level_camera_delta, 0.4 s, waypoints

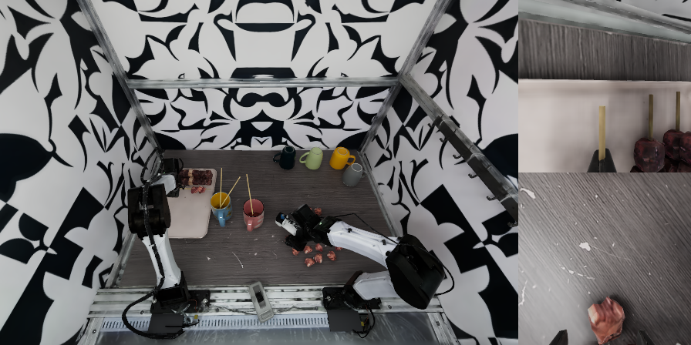R 139 864 344, -34 91 23, 55 0 83, 51. L -417 884 597, -41 83 39, 2 -42 91, 3. Camera 909, 1 78 62, 100 -1 0

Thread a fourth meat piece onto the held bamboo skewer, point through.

R500500500500500500501 L500500498499500500497
